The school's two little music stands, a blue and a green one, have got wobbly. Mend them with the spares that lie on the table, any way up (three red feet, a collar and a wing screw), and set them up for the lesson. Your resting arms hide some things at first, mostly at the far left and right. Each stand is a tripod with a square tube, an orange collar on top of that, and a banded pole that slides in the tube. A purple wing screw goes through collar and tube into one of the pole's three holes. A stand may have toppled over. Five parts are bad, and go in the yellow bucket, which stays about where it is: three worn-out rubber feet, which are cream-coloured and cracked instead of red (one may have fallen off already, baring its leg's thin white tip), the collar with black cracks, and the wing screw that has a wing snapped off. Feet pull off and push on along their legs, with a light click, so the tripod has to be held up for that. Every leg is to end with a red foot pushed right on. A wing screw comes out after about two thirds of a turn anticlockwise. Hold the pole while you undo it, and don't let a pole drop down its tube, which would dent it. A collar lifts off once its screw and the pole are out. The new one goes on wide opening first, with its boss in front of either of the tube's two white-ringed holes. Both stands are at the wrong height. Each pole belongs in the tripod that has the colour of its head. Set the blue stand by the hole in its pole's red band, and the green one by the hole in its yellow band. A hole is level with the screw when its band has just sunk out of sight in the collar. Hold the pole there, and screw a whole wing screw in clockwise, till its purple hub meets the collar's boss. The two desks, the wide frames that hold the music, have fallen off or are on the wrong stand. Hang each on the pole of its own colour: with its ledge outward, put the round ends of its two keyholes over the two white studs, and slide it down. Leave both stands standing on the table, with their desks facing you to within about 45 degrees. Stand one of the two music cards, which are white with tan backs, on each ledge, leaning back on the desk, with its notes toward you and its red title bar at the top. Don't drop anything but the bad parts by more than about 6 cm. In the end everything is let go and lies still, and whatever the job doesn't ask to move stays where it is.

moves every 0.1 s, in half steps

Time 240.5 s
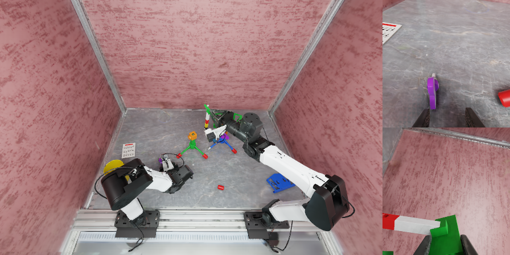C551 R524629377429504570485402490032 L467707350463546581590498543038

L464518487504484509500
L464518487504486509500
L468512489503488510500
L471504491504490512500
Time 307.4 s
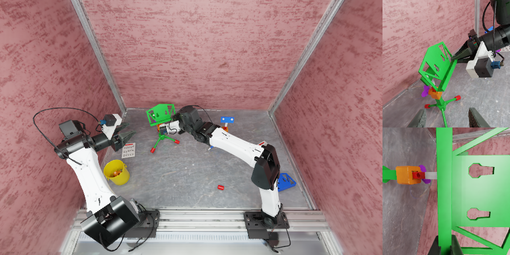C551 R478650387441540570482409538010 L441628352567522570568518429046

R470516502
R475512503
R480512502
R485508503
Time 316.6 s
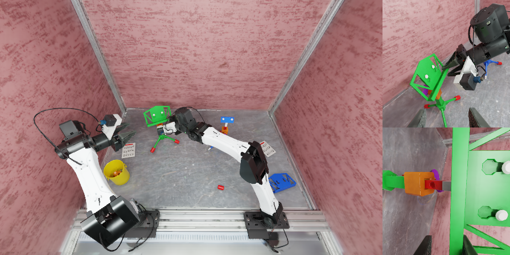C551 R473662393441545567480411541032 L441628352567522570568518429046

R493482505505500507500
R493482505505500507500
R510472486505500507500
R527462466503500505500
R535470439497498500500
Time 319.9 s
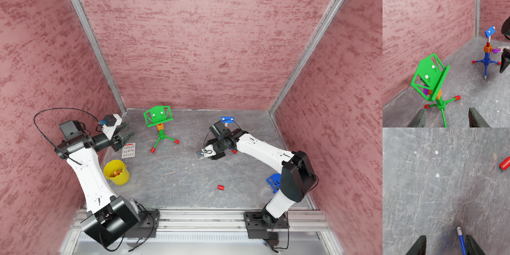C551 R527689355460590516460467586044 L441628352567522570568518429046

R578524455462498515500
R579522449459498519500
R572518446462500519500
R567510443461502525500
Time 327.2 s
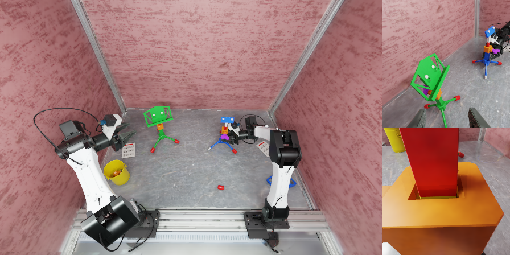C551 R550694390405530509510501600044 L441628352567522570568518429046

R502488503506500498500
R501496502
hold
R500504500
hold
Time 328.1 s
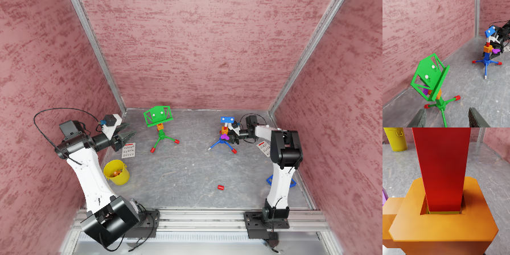C551 R550693390405530510510498600044 L441628352567522570568518429046

R501504502
R501504502
R500506500
R500506500498500501469
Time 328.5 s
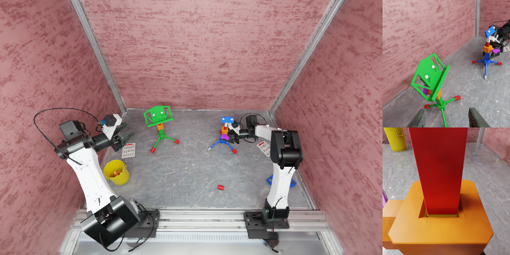C551 R550692390405530510510498600037 L441628352567522570568518429046

R502508499498500501469
R502508499497500500483
R500506500497500500493
R499506498497500500493
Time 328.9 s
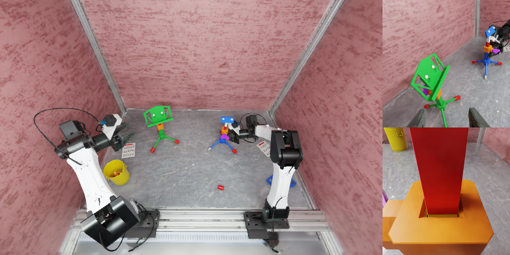C551 R550692390405530510509498600020 L441628352567522570568518429046

R499506498497502500493
R502506499
R502506499
R502506499
R499506498
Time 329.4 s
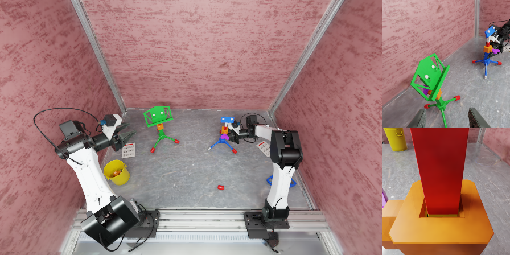C551 R550692390405530510510497600020 L441628352567522570568518429046

R500506497
R500506497
R500506497
R500506497
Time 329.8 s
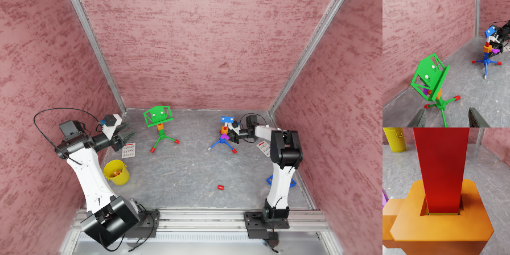C551 R550692390405529510510497599020 L441628352567522570568518429046

R502506496
R502506496
R502506496
R502506496
R502506496
R502494496498500497489 L523520494499506508500
R500480497 L545540488496510515500
R500470497 L558556486492514520500
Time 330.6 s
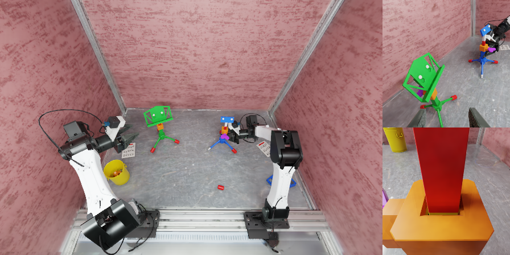C551 R550692390405529510510497599020 L446631350570524567565518426046

R500458497 L560562487494514526500
R500444497 L554564494494512529500
R502436499 L548566498495508528500
R500438500 L548564498495508528500
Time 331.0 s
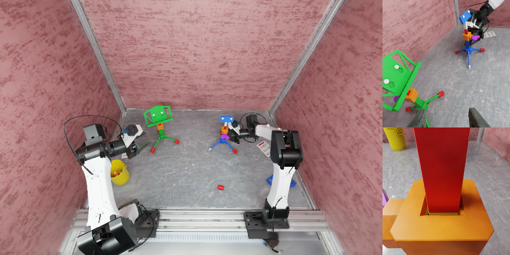C551 R550692390406532510510499599020 L457640347574534558554522418046

R498440501 L548560498496506525500
R496440501505498507490 L549558500496506525500
R496440501505498507490 L550558501495506523500
R496442501505498507490 L550558501495504523500
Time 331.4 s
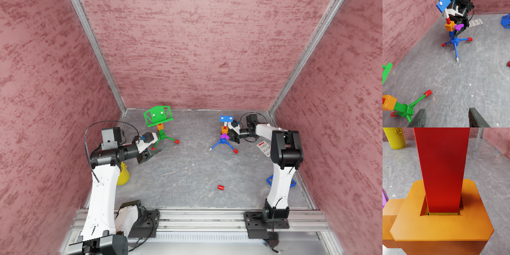C551 R550692390407534510511500599020 L469649343576544548542524413046

R496442501506498508490 L549556504495504521500
R495446503510498510490 L549556504497504520500
R495450506511496512490 L551554506498504521500
R493456510515496511490 L552554505499504520500
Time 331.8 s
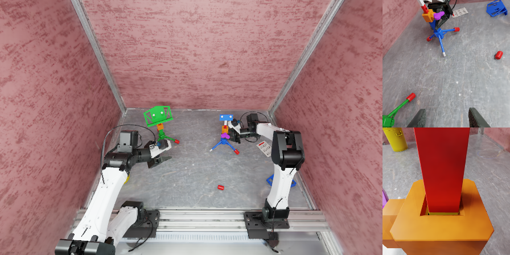C551 R551690388407536509512506599020 L480658339576553538531523408046

R493460510517496510490 L555552505499504520500
R494464509517496510490 L556552507498504518500
R495470506515496511490 L557552508498504518500
R495480503511496509490 L557554508498504518500
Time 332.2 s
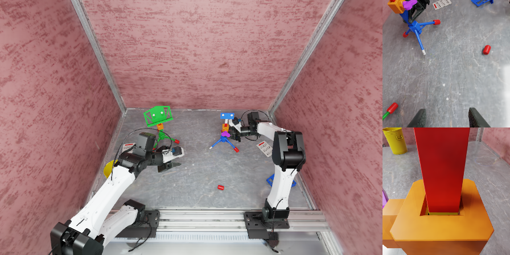C551 R550686389406533510511501599020 L491667335575561528519521404046

R497490502506496505490 L559554507500506517500
L563554507500506517500
L541536513504500512500
R499506498 L542536512503502510500
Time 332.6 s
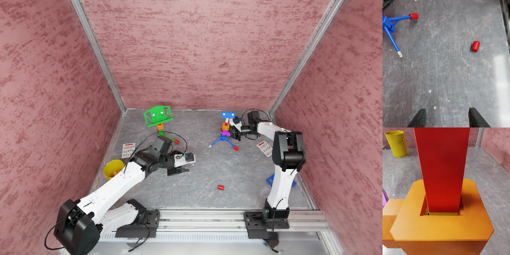C551 R550684390405530510510498599020 L500674332571568519509518402046

R499508498 L547538508503504510500
R500508497 L564550501500510514500
R502508499 L548536505503506510500
R502508499 L547530508504504509500
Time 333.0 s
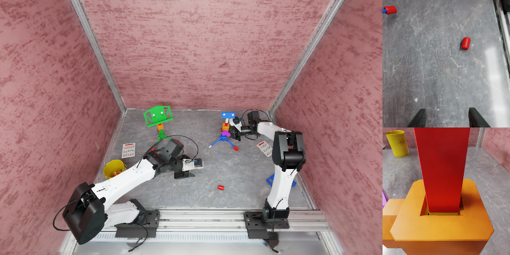C551 R550684390405530510510498600020 L507683329567573510500513401046

R500506500 L556526510504506509500
R500506500 L571538504501510512500
R501506502 L577540502502512513500
R501506502 L576538503504512512500
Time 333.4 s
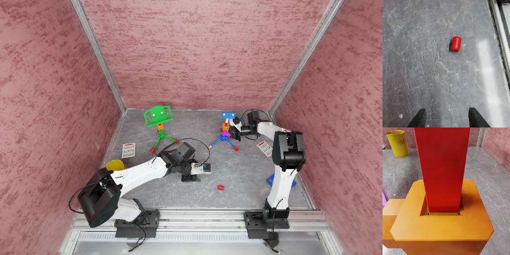C551 R550684389405530510510499600020 L516691325561579500491507401046

R501506502 L577536505504512512500
R500506503 L578540503503512510500
R500506503 L579542501501514512500
R501506502 L572542498501512512500
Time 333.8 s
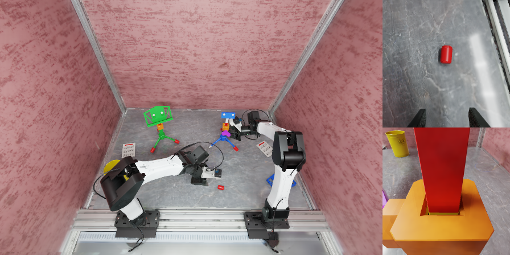C551 R550684390405530510510498600020 L527699322554584491481502402046

R501506502 L554528504503508508500
R501506502 L545524505505506507500
R500506500 L539522507505506507500
R500506500 L541522506505506507500
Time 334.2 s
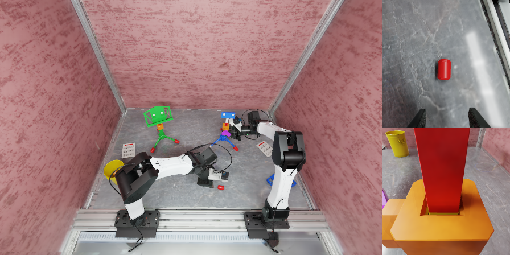C551 R550684390405530510510498600020 L534703321551585487476500403046

R500506500 L534524503503506508500
R500506500 L527522503505504507500
R500506500 L523518505505504507500
R500506500 L521518505505504507500
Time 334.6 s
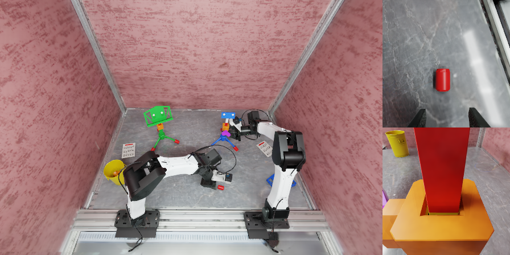C551 R550684390405530510510498600020 L538705321549586485473498404046

R500504500 L521516505505504507500
R500504500 L521518505505504507500
L520518503505504507500
L515516504506504505500
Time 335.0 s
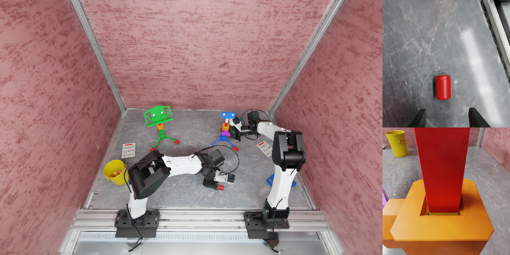C551 R550684390405530510510499600020 L540707320547587483472497404046

L509512506507502503500
L507510507507502503500
L506510508507502503500
R502504499 L506510508507502503500
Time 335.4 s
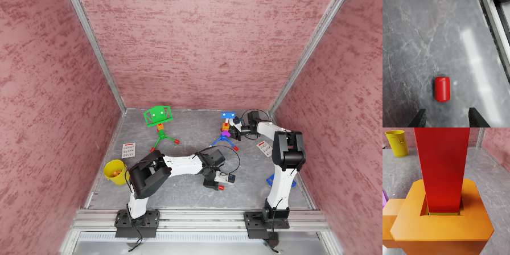C551 R550684390405530510510498600020 L540707320547587483471497404046

R502504499 L506510508507502503500
L507508507506502501500
L506504505
L505500504
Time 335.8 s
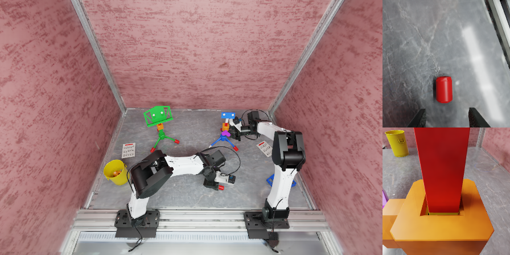C551 R550685390405530510510498600020 L540708320545588484471498404046

L505498504
L504498502
L504498502
hold
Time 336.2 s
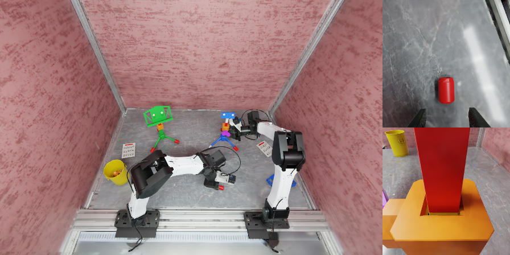C551 R550685390405531510510498600020 L541708321546588485470500405046

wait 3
L507510500
L516522498
L515520497
L515520497502498499500
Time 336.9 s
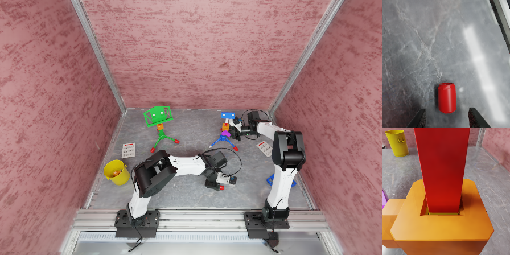C551 R550685390405531510510498600020 L543711320545588485469499405046

L513516498
L514518500
L506518498
L503518498497494502500
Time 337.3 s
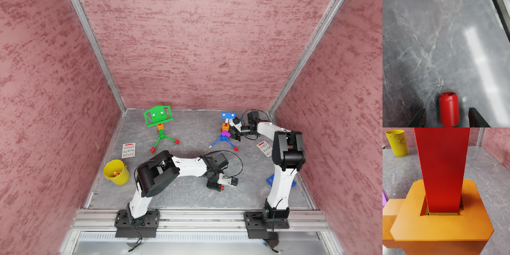C551 R550685390405531510510499600020 L545713320547587486469501405046

L502516499497494502500
L502520496497496502500
L504522495
L504518495
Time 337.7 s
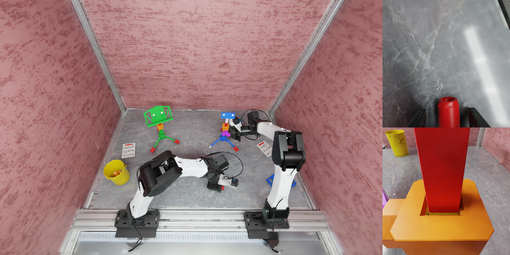C551 R550685390405531510510499600020 L546716320546587485469500405046

L500510497
L500506500
L497504500
L497504500497494502500
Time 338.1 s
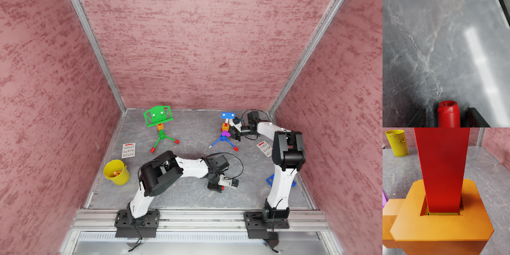C551 R550685390405531510510499600020 L546716320547587485469501405046

L496504498497494502500
L496504498
L494504499
L494504499
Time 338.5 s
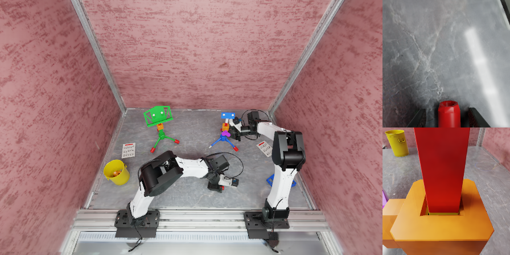C551 R550685390405531510510499600020 L546716320547587486471500404046

L496504498
L496504498
L496504498
L496504498
L496504498
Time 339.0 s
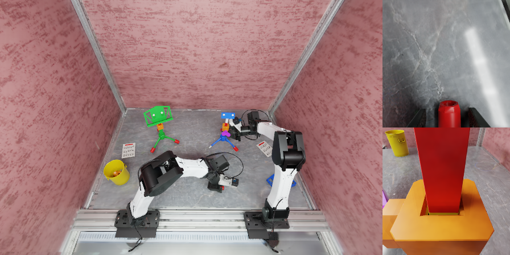C551 R550685390405531510510499600020 L546716320547587486472499404046

L496504498500502500467
L497502500500502500467
L499502498500502500482
L500500500500502500493
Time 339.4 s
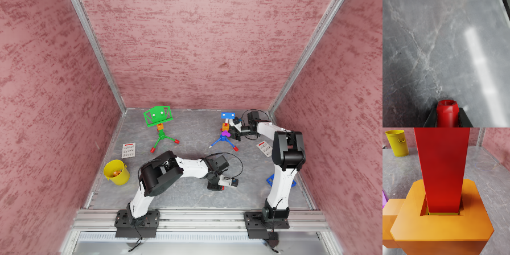C551 R550685390405531510510499600020 L546717320546587486471499404021

L500500500500502500493
L500500500500502500493
hold
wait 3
R487492495504504502490 L494474499500500503479
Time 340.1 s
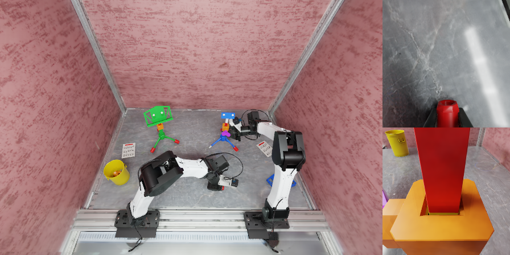C551 R550685390405531510510499600020 L546717320546587486471500404021

R475484488509508506490 L490450497499498506490
R463470482511512509490 L480424492509498506490
R452434487521512509490 L474402487520500503490
R444412490521516512490 L469390478532502500490
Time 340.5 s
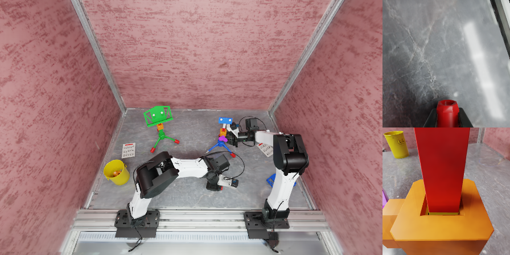C551 R545689383405529513514504599020 L543710318543590488470501405021

R444412490519520513490 L461398469536504499490
R442414484516526516490 L449424465535502505490
R438412482513532518490 L446442469533500506490
R456414500517530517490 L460458484526498506490
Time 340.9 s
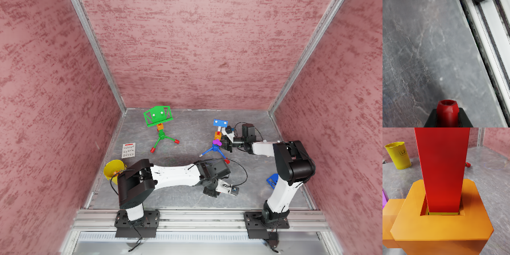C551 R535687373405526518521511597020 L538698311542591500465516407021

R455410502518532519490 L464460491524498503490
R453406503519536521490 L468460493523498501490
R452406495517540520490 L466458490523498501490
R444404486515540524490 L468452486522498499490
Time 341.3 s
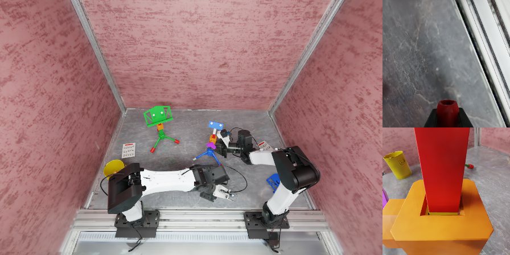C551 R527685366406525524530520593020 L534695308540591508463524410021

R441400485516542526490 L471450486522498499490
R449400494517544527490 L469456488522498499490
R451398496518544529490 L467460491520496501490
R453394496517544532490 L464464494520494501490
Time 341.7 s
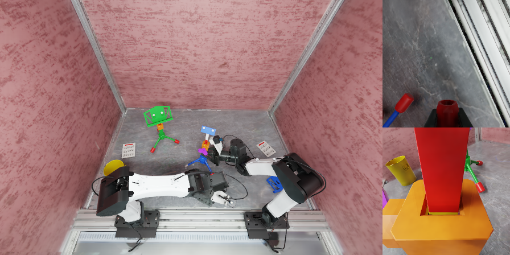C551 R517685355409527530537528588020 L531690304540591514460531414021

R451388493519542533490 L465462495520494501490
R467388509523538533490 L472468498517494500490
R473386514524536534490 L464456487520494501490
R474384516524536534490 L452444477526496499490
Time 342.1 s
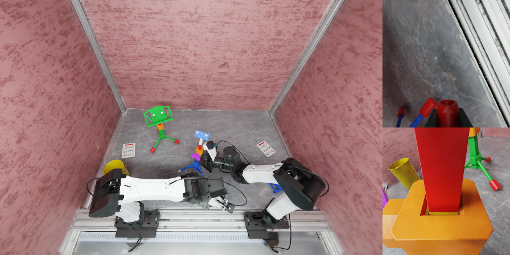C551 R509685347410528535543532585020 L527686301538590521457537417021

R478384518525534536490 L450440474525498497490
R470380506524530537490 L432446487512496489490
R467378499523528540490 L415462501498492487490
R474376508523528540490 L420478505494490487490
